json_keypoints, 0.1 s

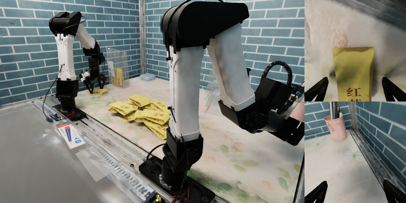R 347 -468 96, 89 -26 -37, -31 -95 -10, 92. L 240 464 19, -2 1 -100, 94 33 -1, 91. Camera -292 -502 377, 67 63 -39, 68 -73 0
{"right": {"points": [239.8, -437.5, 141.1, 364.3, -415.0, 101.8, 329.4, -521.3, 91.1]}, "left": {"points": [241.4, 462.8, 139.0, 292.0, 482.0, 18.4, 187.2, 445.1, 19.7]}}

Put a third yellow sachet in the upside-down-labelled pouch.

{"right": {"points": [239.8, -437.3, 141.1, 364.3, -414.9, 101.7, 329.4, -521.2, 91.1]}, "left": {"points": [241.4, 462.8, 139.0, 290.2, 481.4, 18.4, 188.9, 445.7, 19.7]}}
